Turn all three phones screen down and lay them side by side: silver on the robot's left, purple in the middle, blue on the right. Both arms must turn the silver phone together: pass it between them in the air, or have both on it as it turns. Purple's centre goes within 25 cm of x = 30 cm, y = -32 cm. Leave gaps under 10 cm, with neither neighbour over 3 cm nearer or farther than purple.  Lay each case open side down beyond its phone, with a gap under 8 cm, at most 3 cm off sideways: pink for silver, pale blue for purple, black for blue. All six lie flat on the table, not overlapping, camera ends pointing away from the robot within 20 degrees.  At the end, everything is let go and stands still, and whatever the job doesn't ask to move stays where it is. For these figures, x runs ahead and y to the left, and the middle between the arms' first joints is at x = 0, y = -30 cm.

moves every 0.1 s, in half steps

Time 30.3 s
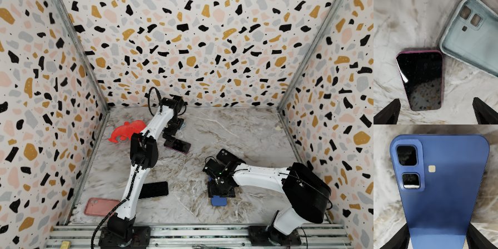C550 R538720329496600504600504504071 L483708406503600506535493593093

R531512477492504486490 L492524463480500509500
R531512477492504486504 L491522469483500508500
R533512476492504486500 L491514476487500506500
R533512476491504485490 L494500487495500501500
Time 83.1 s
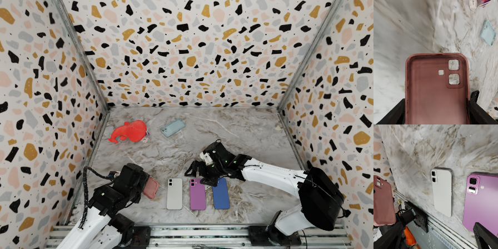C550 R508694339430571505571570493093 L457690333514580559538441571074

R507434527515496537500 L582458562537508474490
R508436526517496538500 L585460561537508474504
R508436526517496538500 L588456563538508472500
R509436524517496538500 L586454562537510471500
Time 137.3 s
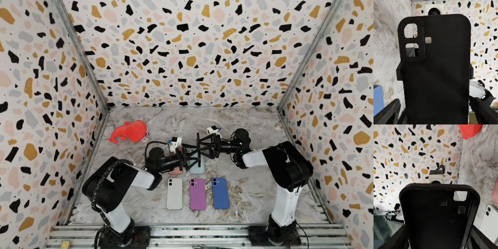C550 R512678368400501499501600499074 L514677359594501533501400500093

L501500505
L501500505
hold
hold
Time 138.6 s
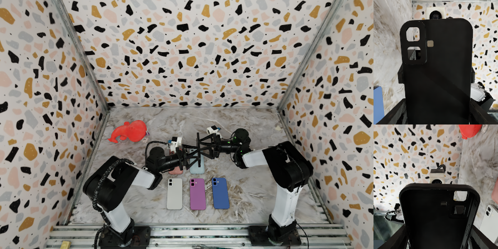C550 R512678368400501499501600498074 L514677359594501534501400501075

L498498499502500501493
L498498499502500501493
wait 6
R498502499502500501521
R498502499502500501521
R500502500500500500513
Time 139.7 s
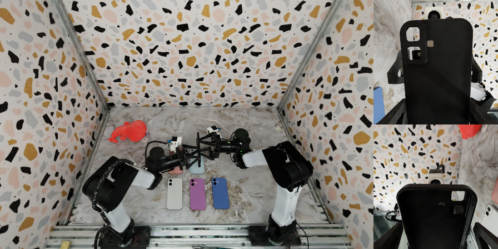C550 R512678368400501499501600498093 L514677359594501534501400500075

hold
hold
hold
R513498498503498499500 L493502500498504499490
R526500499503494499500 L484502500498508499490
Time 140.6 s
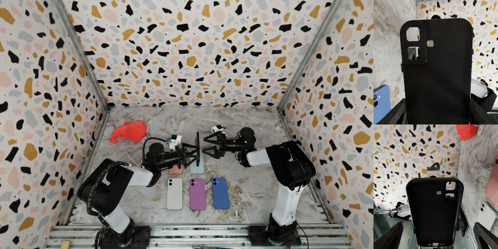C550 R520679371400501500501600498093 L513676360594509532509400499074

R564494502502508501500 L530540509498500553504
R567488506502512501500 L531560510494496560500
R568484511504516500500 L529576510491494565490
R569484514504518500500 L527580509492494568490
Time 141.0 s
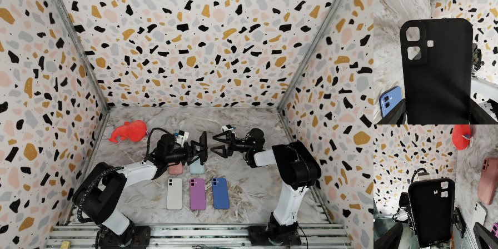C550 R530679374400501508501600498093 L520678362590530532533406497074

R571486518503518499500 L526580511493494566504
R572490520502518501500 L526586516494494567500
R573490523502518501500 L524598515491492569490
R571492522500518500500 L522600514491492569490
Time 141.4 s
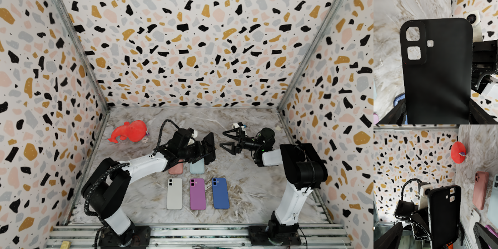C550 R542678380402501520501600499093 L527684365578553533557418497074

R570494524500518500500 L520594512493492569504
R569496526500518500500 L518588513495492570500
R569496528500518500500 L516590512495492570490
R567496532500518500500 L513590510495492570490
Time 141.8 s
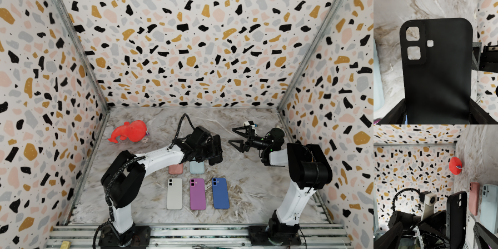C550 R553678385405501532500600499093 L535691367560572534578437497074

R565496535500518500500 L505590508495492570504
R563498539497518501500 L501590505494492571500
R561502537496520500500 L495588504494492571490
R560504536495520501500 L492588502496492572490
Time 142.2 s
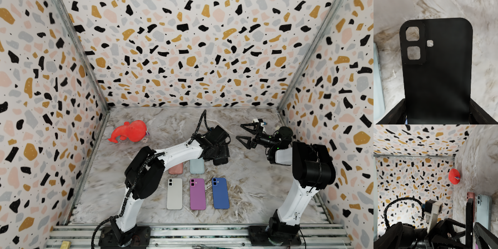C550 R563677391409500541501600501093 L541698370539585535591460498074

R556506534495522501500 L482590496495492574504
R554508538495524501500 L475588494494494576500
R551506536495526501500 L467586489493494569490
R549504535495526501500 L459584487495494562490
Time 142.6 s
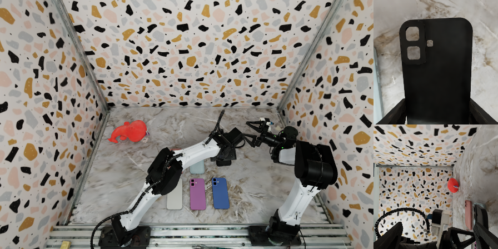C550 R571677395413500550500600500093 L545706372516592536599483499074

R535504526496520502500 L452568483494494548504
R527504521497516501500 L456562485494494536500
R520504517497512501500 L459558487496496526490
R519502514497512501500 L469556490498496522490
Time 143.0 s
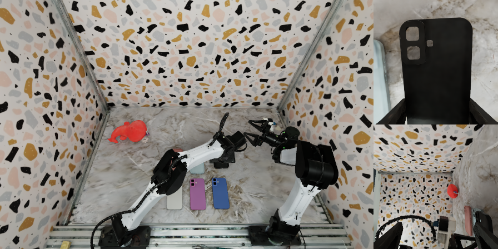C550 R573678397416500555500600499093 L543710371507594535600493499074

R522502514497512501500 L471562490497496520504
R520502512497512501500 L473562491497496520500
R517502510497510501500 L473562491496496518490
R514502508497508501500 L476562490497496517490
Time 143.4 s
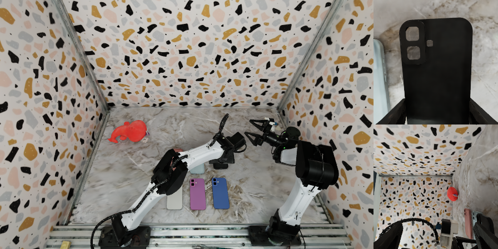C550 R575678398418500558500600499093 L543712371506594535600494500074

R512502507 L476564490497496517504
R511502505 L474564489496496518500
R510502503 L475560492497496517490
R505500503 L475556492497496517490
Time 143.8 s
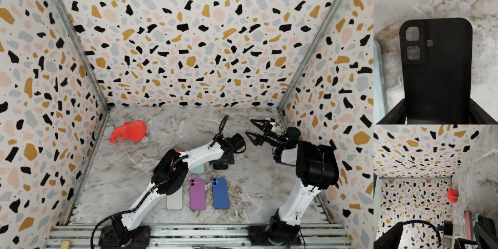C550 R576678399420501559500600498093 L543713371506594535600494500074

L474554489497496517504
L474552489496496518500
L474552489496496518490
L474550489496496518490
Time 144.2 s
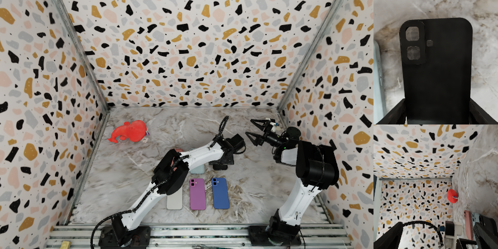C550 R576678399420501560499600497093 L542716372505594535600495500074

R500496500 L476544490497496517504
R500496500 L480528488497498512500
R498496499 L486512492498498508490
L494500494
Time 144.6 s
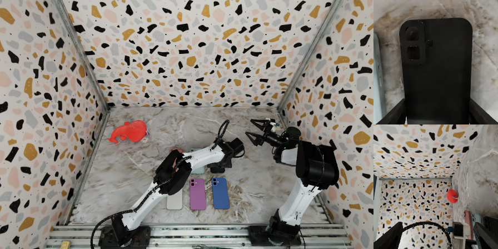C550 R576678399420501560499600497093 L540720370498594533600501501074

L498496499500500500504
L502496501
L502496501501500498490
L502496501
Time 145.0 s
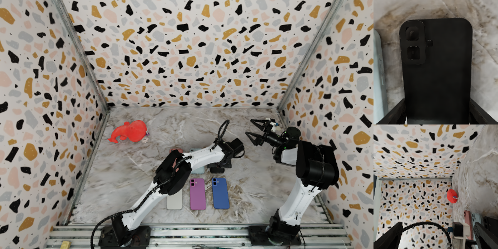C550 R576678399420501560499600497093 L539720370498594533600502501074

L502496501501500498504
L502496501
L502496501501500498490
hold
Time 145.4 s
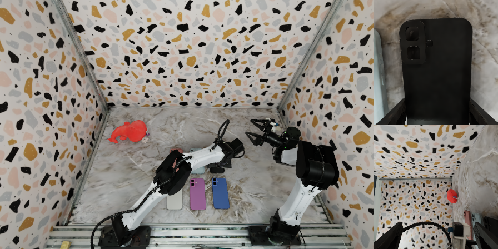C550 R576678399420501560499600497093 L539721370497594533600502501074

L503496502501500498504
L503494502
L503494502501500498490
L503494502
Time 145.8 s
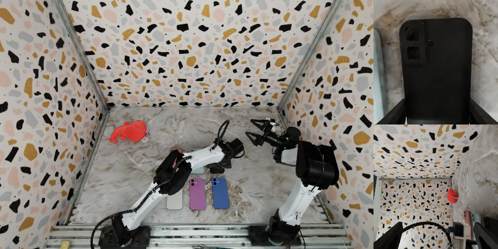C550 R576678399420501560499600497093 L539721370497594533600502501074

L503496502501500498504
L503494502
L503496502501500498490
L502496501
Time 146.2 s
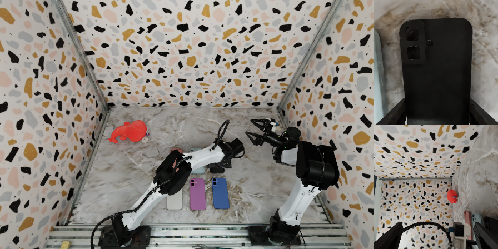C550 R576678399420501560500600498093 L539721370498594533600502501074

L502496501501500498504
L502496501
L502496501500500500490
hold
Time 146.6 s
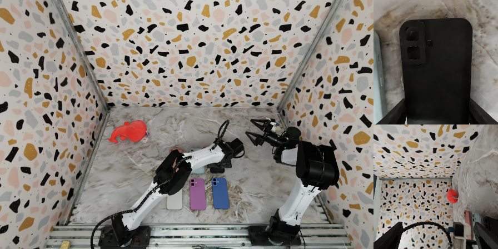C550 R576678399420501560500600498093 L539721370498594534600502501074

L500496500500500500504
L500492500500500500520
L500488500500500500520
L503472502502500497512
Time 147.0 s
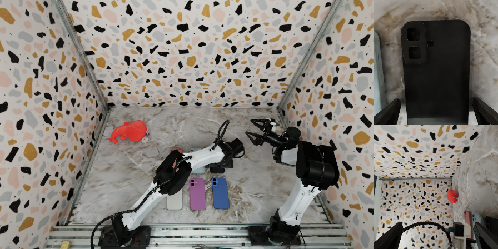C550 R576678399420501560500600498093 L539721370498594534600502501093

L507456504506500494500
L509418508511500486500
L513382510517500480500
L497366498511500486500
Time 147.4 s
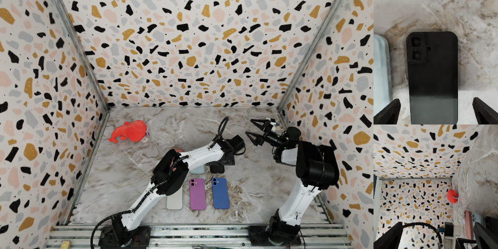C550 R576678399420501560500600498093 L541711371503593538600496501093

L476372481506500494500
L453400462496500507500
L437416450489500514500
L437428450488500516500
